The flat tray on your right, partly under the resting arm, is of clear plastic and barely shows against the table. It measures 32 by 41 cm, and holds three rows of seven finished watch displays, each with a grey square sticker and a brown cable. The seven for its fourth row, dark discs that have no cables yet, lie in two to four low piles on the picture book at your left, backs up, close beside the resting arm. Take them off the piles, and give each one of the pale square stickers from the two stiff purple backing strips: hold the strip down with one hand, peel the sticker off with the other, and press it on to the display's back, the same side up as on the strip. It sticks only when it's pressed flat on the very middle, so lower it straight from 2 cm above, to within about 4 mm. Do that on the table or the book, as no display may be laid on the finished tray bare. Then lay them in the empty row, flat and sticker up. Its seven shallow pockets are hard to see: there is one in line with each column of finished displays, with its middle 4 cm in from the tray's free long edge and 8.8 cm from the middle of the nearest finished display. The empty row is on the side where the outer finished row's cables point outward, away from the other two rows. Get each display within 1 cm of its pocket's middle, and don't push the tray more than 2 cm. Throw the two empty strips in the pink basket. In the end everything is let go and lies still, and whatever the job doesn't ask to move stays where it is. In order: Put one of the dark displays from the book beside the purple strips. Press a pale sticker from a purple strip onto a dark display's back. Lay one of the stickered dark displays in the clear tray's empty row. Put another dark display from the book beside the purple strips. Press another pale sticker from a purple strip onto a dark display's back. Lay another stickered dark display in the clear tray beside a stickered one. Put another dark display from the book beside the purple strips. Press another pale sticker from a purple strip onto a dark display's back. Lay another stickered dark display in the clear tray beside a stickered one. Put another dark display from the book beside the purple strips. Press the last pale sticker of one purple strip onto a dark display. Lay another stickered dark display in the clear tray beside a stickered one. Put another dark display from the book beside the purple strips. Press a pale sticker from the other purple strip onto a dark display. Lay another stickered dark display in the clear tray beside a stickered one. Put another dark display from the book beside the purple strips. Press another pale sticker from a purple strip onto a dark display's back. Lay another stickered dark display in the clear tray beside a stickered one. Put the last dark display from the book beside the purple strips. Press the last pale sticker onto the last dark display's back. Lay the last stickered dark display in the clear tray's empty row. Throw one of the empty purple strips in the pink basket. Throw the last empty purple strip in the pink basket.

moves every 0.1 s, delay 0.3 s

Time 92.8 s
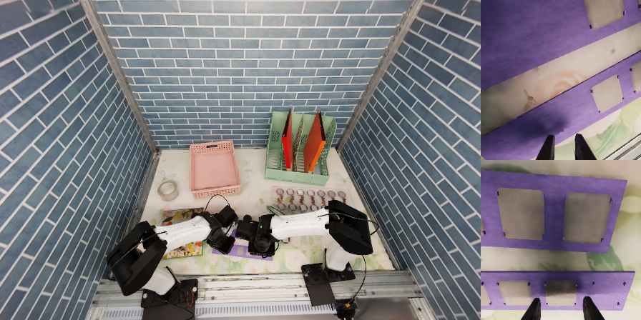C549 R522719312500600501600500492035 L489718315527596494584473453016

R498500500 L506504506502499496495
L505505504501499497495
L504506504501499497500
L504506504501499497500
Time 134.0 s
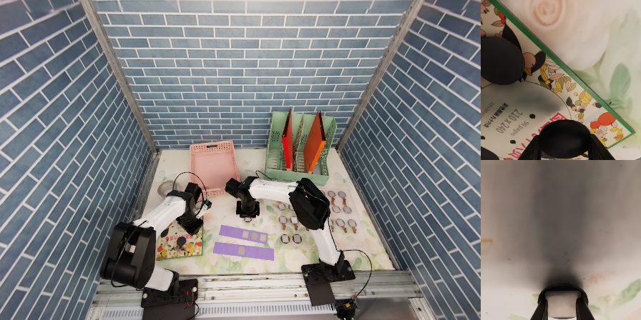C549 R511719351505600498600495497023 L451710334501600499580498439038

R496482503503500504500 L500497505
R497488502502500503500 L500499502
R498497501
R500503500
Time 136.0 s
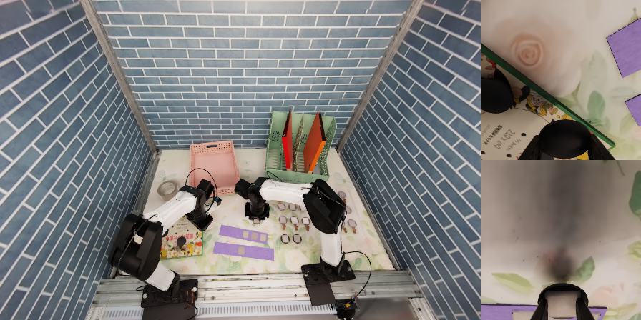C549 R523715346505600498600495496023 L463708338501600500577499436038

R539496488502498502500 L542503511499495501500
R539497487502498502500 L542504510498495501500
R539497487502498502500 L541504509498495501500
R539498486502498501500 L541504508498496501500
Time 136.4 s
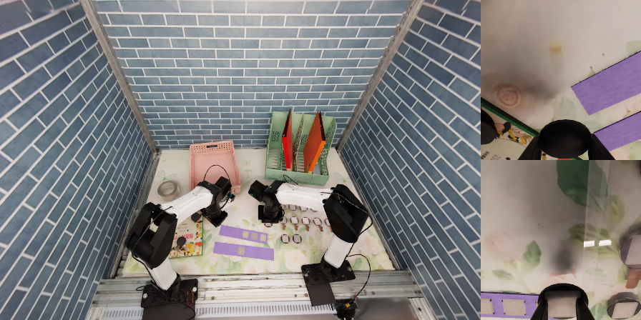C549 R536714342503600499600496496023 L477708343502600501577499437038

R540498486501497501500 L540504508498496501500
R540498485501497501500 L540505507498496501500
R542499484 L540509507498496502500
R544499481500497500500 L539512506497497502500
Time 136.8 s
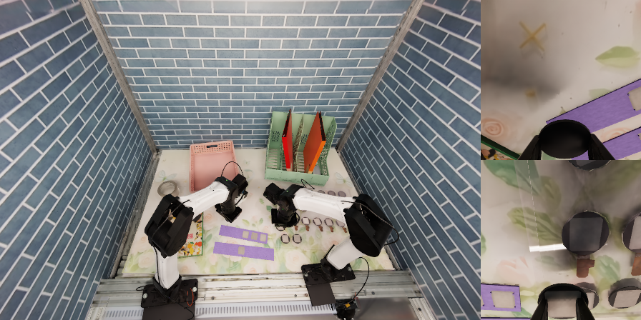C549 R549712338502600500600498496023 L492708348502600502578499437038

R543500480499496499500 L537515505497497502500
R543502479498496499500 L523522502497497502500
R540503479498495499500 L511527498497497502500
R537504479497495499500 L503529496497497502500
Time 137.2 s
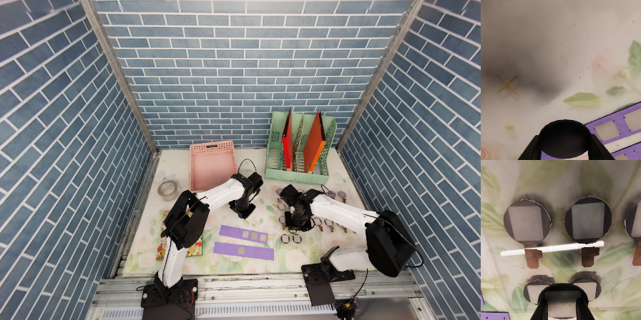C549 R562711334501600502600500495023 L506709352503600502578499438038

R529504482497495499500 L502527497498498501500
R519510485497495499500 L501524496
R511515488498495499500 L500520496
R506517491498495500500 L500517496
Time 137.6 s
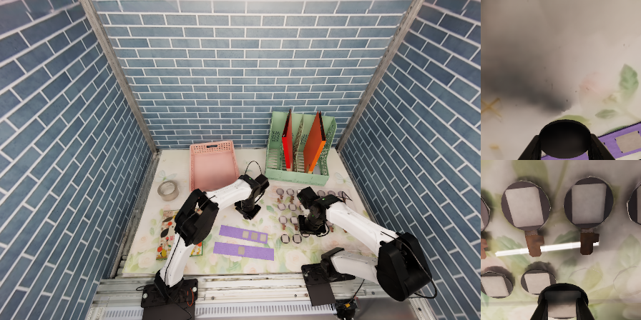C549 R574711330501600503600499494023 L510714353501600501579499439038

R504515496500497500500 L500516496
R503512500 L499517495498499502500
R502512500 L499517494497499502500
R502510499 L499516494497499502500
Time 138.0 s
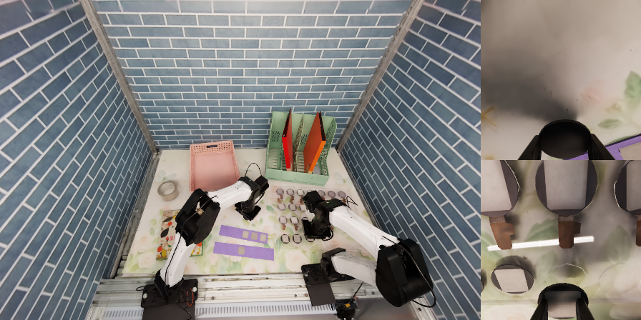C549 R578715327502600499600498498023 L511716353502600501579499439038

R501511499 L499515494497499502500
R501512499 L499514494497499502500
R501510499 L499513494498499502500
R501508499 L498512494498499502500
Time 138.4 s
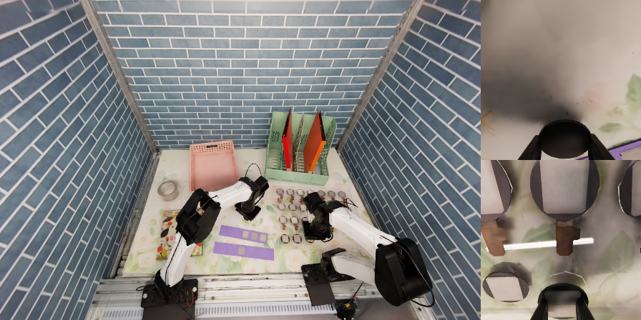C549 R579717327502600500600498499023 L511717353502600501579499439038

R501505499 L499507496
R501505498 L500502499
R501505497
R501504497
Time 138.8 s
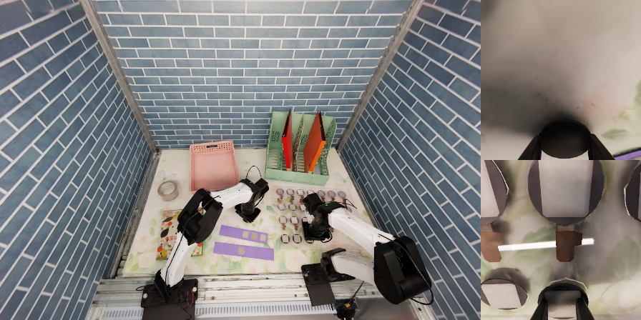C549 R579719327502600500600498499023 L510721352500600499580500439038

R501503498
hold
hold
hold
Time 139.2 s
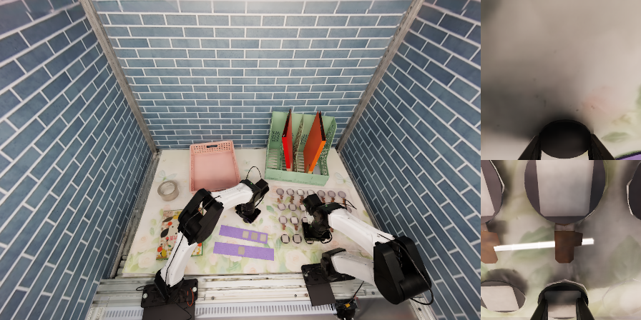C549 R579719327502600500600498499023 L510721352500600499580500440038

hold
R500500500500500501514 L500499500500500500514
R500500500500500501513 L500499500500500500509
R500500500500500500508 L501499501
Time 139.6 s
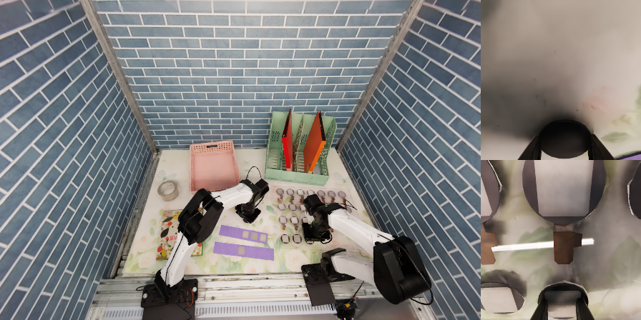C549 R579720327502600500600498499023 L510721352500600499580500440038

L501499501
hold
hold
hold
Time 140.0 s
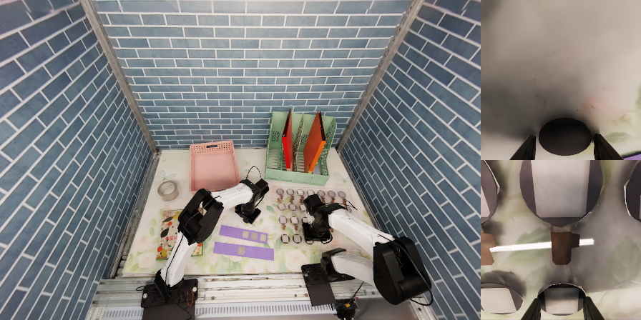C549 R579720327502600500600498499035 L510721352500600499580500440048

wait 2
R498487500 L501493501
R496475499 L501487501
R482474497 L499484499
R468478495500501501500 L497483497
R462488490498503500500 L496483496
R461493490498507500500 L489482489499499497500
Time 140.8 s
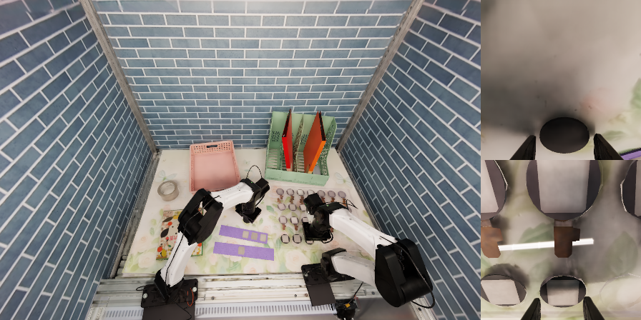C549 R578717327501600501600499500035 L511719352501600500580500440048

R459494493499509500500 L483482483500498494500
R457495496500509501500 L477482477500497492500
R454495498501510502500 L476485474500496490495
R453495499502509502500 L475489476501495488495
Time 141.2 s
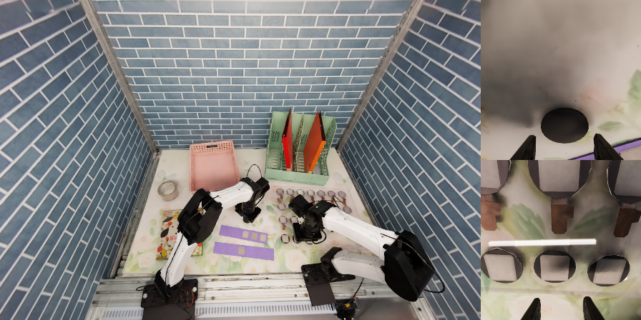C549 R566713323501600500600499505035 L510718350500600498580499440048

R452495499502509502500 L474493475501494487492
R451495500502508502500 L474494474501494487492
R451496499502508502500 L476494474501494486492
R451496498502507502500 L477494475501494486492
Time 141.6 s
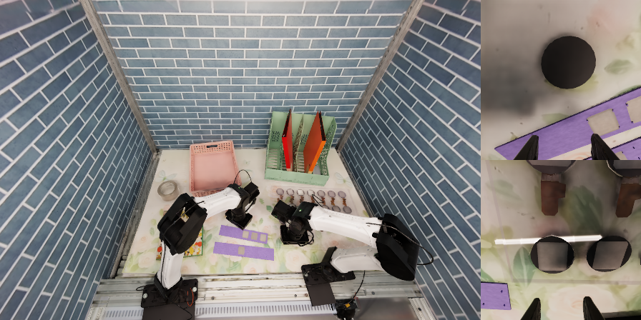C549 R553713321502600499600498502035 L500715340506600496582493443042

R452497498502506502500 L476495474501495486492
R452497498502506502500 L476495474501495486492
R453497497501506502500 L476496473500495486492
R452497496501505502500 L480500476500496488492
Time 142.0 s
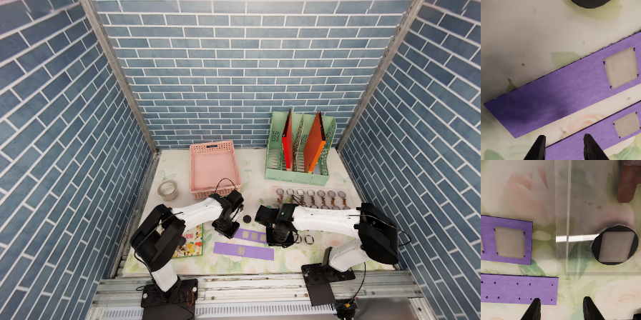C549 R538713319502600500600498499035 L489715330516599495584484448030

R452497496501505501500 L483504479500498489492
R453498495501504501500 L486508481501500490492
R457504495501504500500 L492509488501501492492
R465509495501504500500 L498508494502502494494
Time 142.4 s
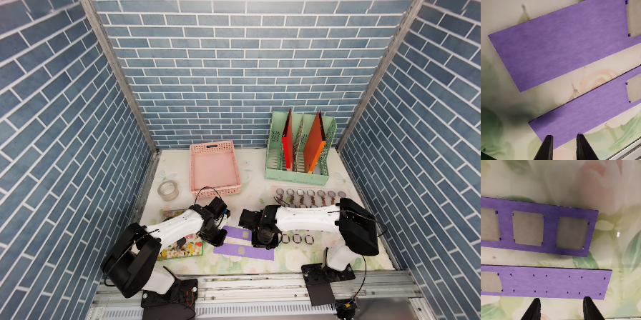C549 R523712317500600501600500497035 L480715321526596496586474455018

R472511496501503499500 L503506500503502495495
R476510498501503499500 L503506501503502496495
R482505500 L501505499502502497495
R485506501 L501505499501502497500
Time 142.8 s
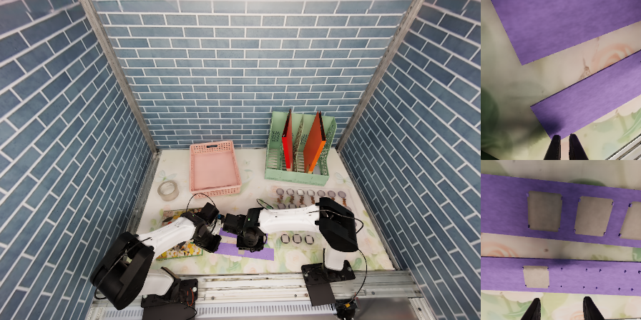C549 R510714315499600501600501495035 L477718317531595495585470457007

R489508501 L500506498
R489510500 L499507497
R489510500 L499507497500502499506
R490506501 L499507497
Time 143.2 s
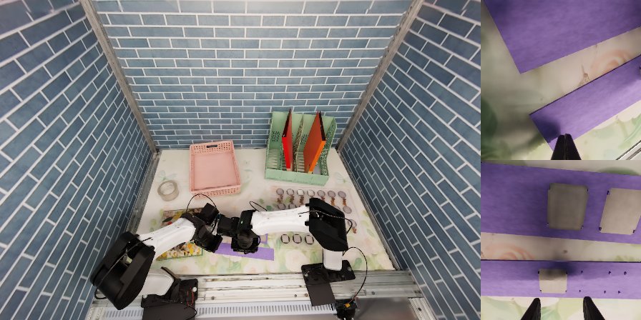C549 R506716314499600500600501493035 L478719318533594497585469456000

R492502502 L499509497
R493500502 L497509496
R494500501 L495509495
R494500501 L496507495
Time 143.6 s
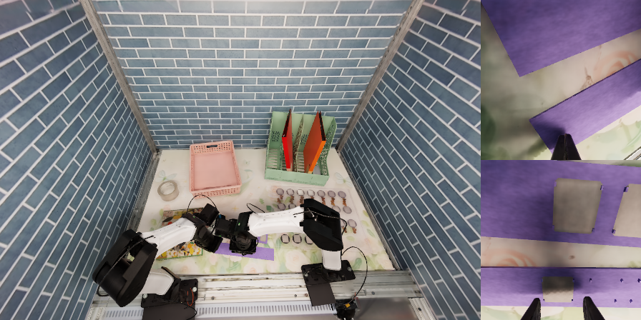C549 R504719314500600500600500493035 L478720318533594497584469456000

R495501501 L496507495
R497501501 L495507495
R499502502 L495506495
R500501502 L495507495
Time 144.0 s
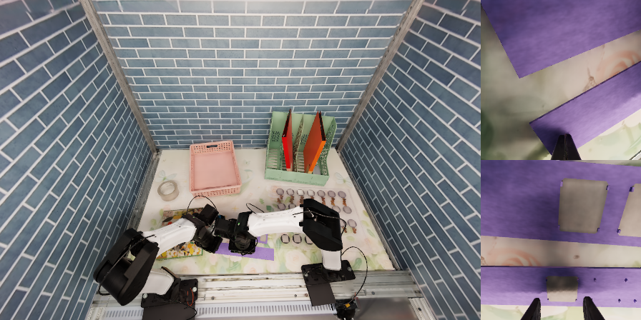C549 R503719314499600500600501493035 L478721318534594496584468457000

L495507495
L495507495
L495507495
L495507495
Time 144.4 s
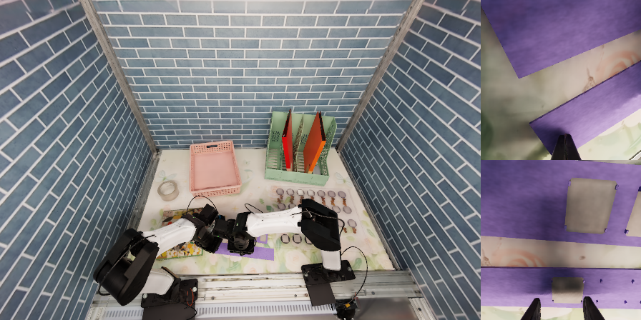C549 R503719314499600501600501492035 L478721318534594496584468456000

L495507495
L495506495
L495507495
L495507495
R502503499 L495507495
R503507499499500498500 L495507495
R503508499 L495507495
R504509499 L495506495
R503508499499500498500 L495507495
R503507499 L495507495
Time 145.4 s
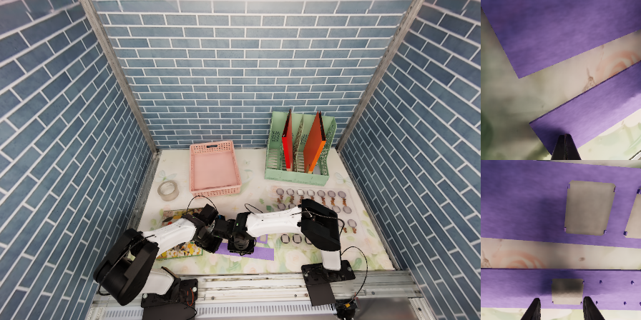C549 R503720314500600502600500492035 L478721318534594496584468456000

R504508499499500498500 L495507495
R503508499499500498500 L495506495
R503507499 L495507495
R503505499 L495507495
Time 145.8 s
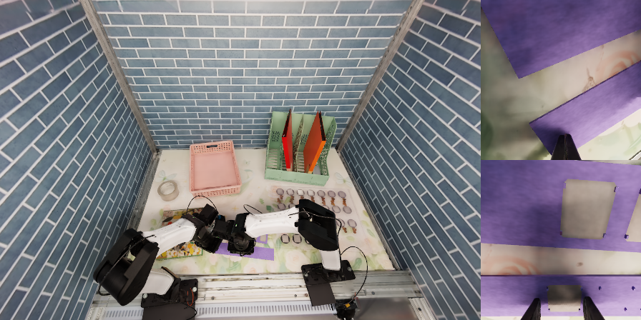C549 R503721314502600501600498492035 L478721318534594496584468456000

R502505500 L495507495
R502505500 L495507495
R502505500499500499495 L495507495
R502505499499500499495 L495507495
R503505499499500498492 L495507495
R504504499499501498492 L495507495
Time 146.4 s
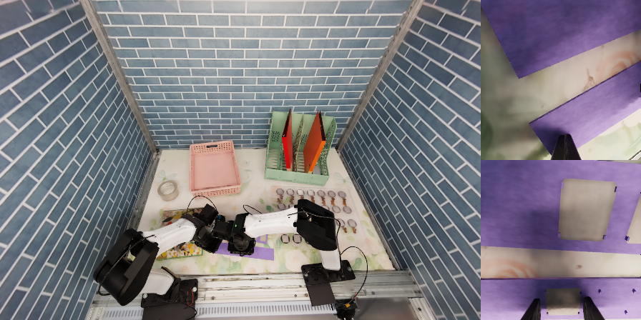C549 R503722314502600501600498492035 L478721318534594496584468456000

R505505499499500498492 L495507495
R505504499499500498492 L495506495
R504504499499500498492 L495507495
R504504499499500498492 L495507495
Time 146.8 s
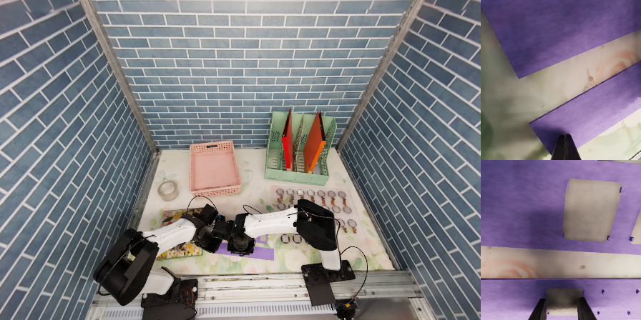C549 R503722314502600501600498492025 L478721318534594496584468456000

R504504499499500498495 L495507495
R504504499499500498495 L495507495
R504504499499500498506 L495507495
R504504499 L495507495
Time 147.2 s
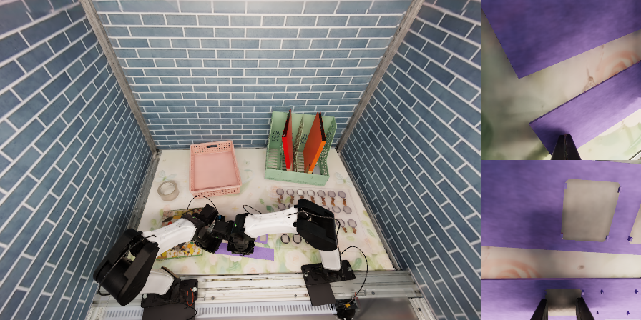C549 R503722314502600501600498492023 L478721318534594496584468456000

R504504499500501503500 L495507495
R503503499500501507500 L495507495
R503503499501500511500 L495507495
R502502498501500513500 L495507495
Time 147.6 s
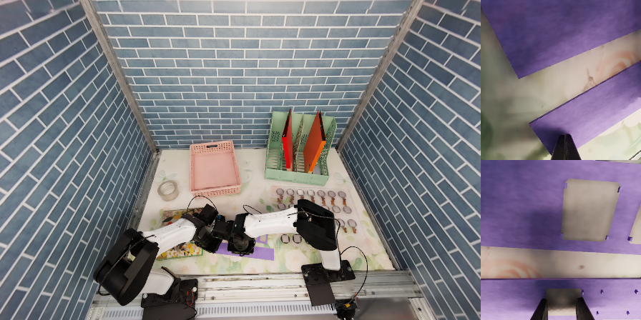C549 R503722314502600501600498492023 L478721318534594496584468456000

R502500498500500509500 L495506495
R502498498499500505500 L495507495
R502493498498500499500 L495507495
R501488498497500497500 L495507495
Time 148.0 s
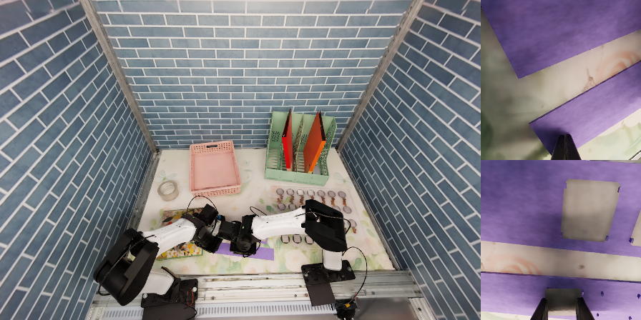C549 R503721314491600504599509493023 L478721318534594496584468456000

R501480498497500491500 L495506495
R500473499497500487500 L495506495
R500474499498500491500 L495507495
R505480499499501494500 L495507495
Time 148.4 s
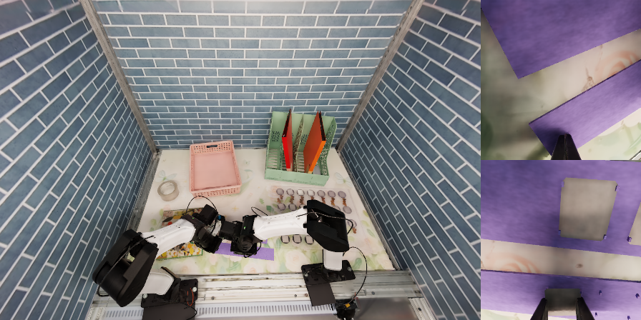C549 R503721314492600503599508493023 L478721318535594497584467456000

R510488498499501496500 L495507495
R505489499 L495507495
R500489500 L495507495
R498489501 L495506495
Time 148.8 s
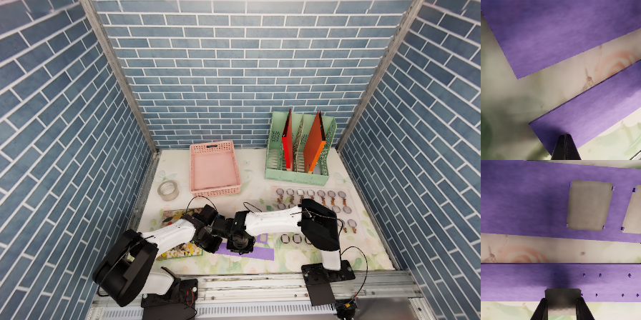C549 R503717314502600501600498492023 L478721318535594497583467456000

R496489501 L495506495
R496490501501500503500 L495507495
R496492501501500503500 L495507495
R498493501 L495506495
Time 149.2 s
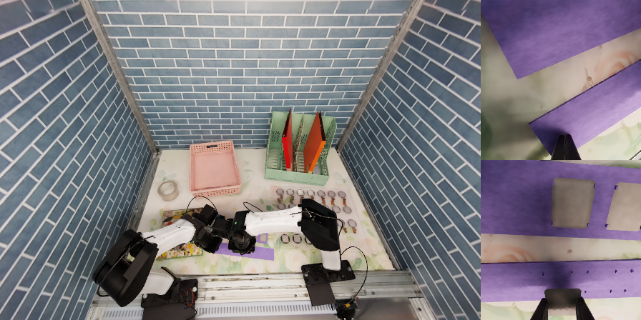C549 R505717314505600500600495492023 L478721318535594497583467456000

R498494501 L495506495
R498495501 L495506495
R499498501 L495507495
L495507495
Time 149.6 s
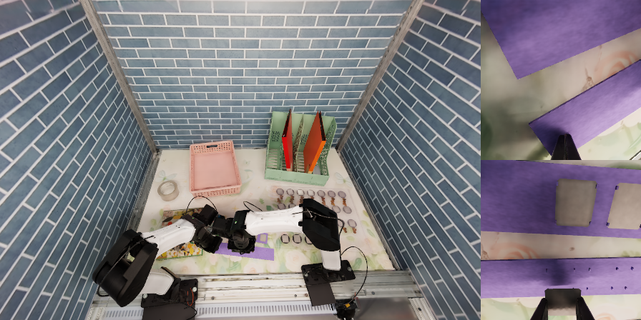C549 R504716314503600500600497492023 L478721318535594497583467456000

L495507495
L495506495
L496499496
L498491497
L498484497
L499476499
R503499514 L492469511503505503500
R506497528500499500500 L485467520504510505500
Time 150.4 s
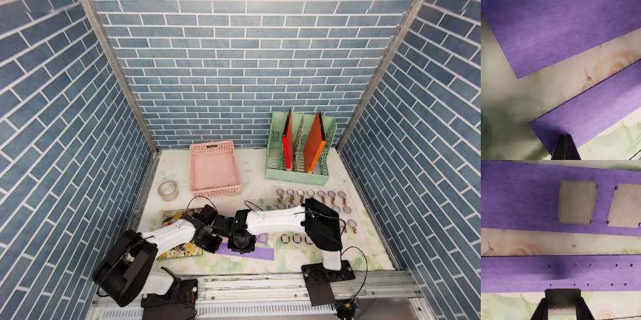C549 R504715314502600501600498492023 L478721317535594496584467456000

R505497526 L485476516503509505500
R506495532 L479488516502512507540
R507495533500495499500 L474497515500514509540
R509495538500495499500 L470498523501516511532
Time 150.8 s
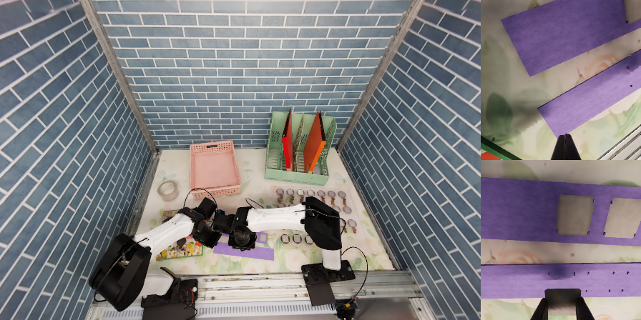C549 R504714318502600501600498491023 L476712322533594498583470452000

R509498532499496498500 L477496521503514508511
R511502531499495497500 L478495522504516508506
R511504532498494496500 L476495523504516508500
R512505538498494496500 L472496529503517509500
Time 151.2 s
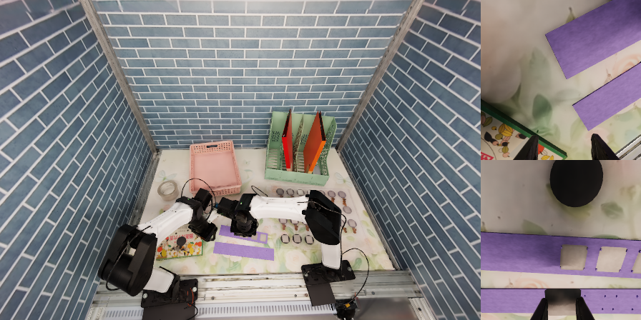C549 R505711330499600502600501490023 L470711329525597495580477444046

R511507531498495496500 L477496523503514507500
R510510523498495496500 L477496522503515508500
R508513515497495496500 L477496521503515508500
R506515513497495497500 L477496523502515508500
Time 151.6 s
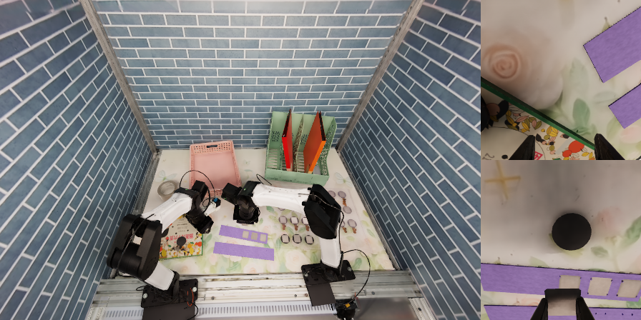C549 R508709342499600503600502492023 L463711337517598496574485434049

R506515514497497497500 L479496521502513507500
R505513511498497498500 L484496514501511506500
R501511505498498498500 L487498510501509505500
R500510501498498498500 L488500509501508504500
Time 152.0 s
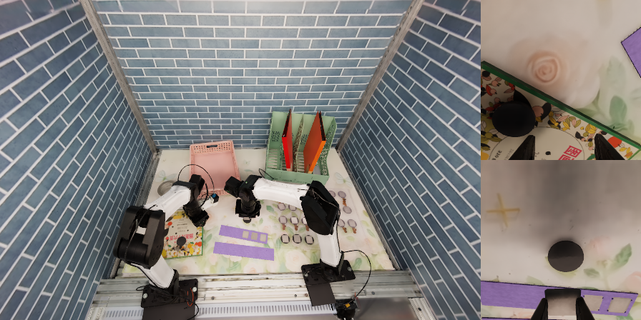C549 R510710348500600502600500495023 L457711345510599498566492425049

R500510501498498498500 L489501508500506504500
R500510501498498498500 L490500509501506503500
R501510500498499498500 L492499510502505503500
R501509500 L492499511502505502500
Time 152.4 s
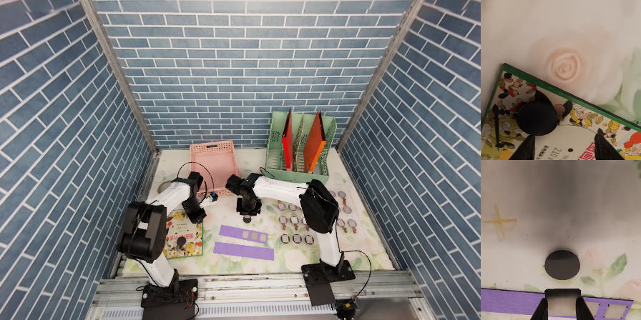C549 R510710350500600502600500495023 L453712348505600498560495420049

R501505500 L492499511502504502500
L493499510502504502500
L495498508502503501500
L497497506
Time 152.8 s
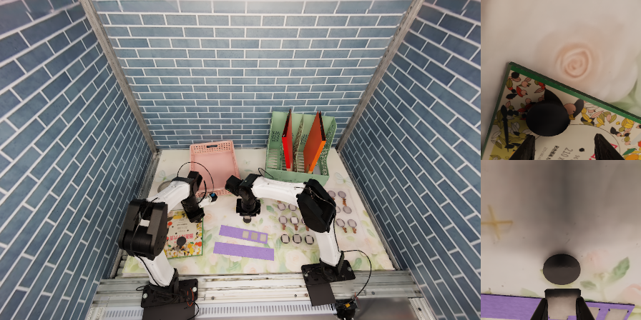C549 R511712350502600501600498497023 L451713350503600498556497417049

L498496505
L498496504
L498496504
L498497503
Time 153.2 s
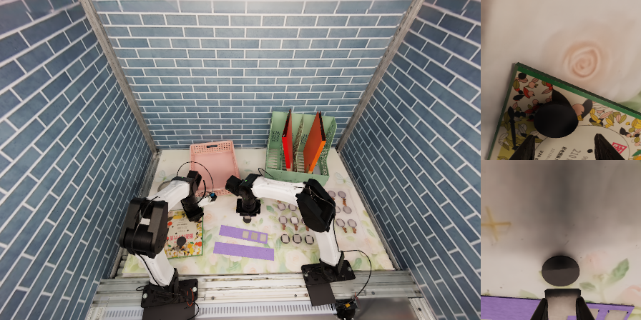C549 R511713350502600501600498497023 L450713351502600498555498416049

L499498501
hold
hold
hold
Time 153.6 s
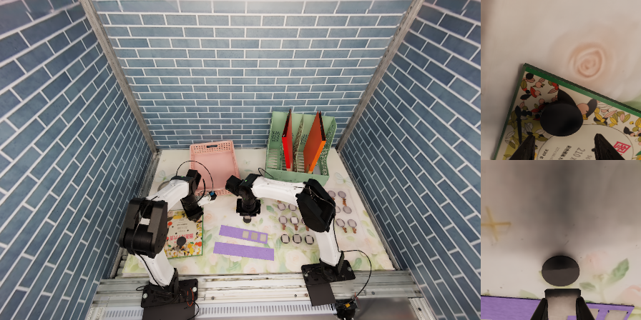C549 R511713350502600501600498497023 L450712352502600500554499416049

R498505500 L499507500
R498510500 L498512501
R498511500 L498514501
R499513499 L498514500
R501513498 L499512497
R502514497 L499511496
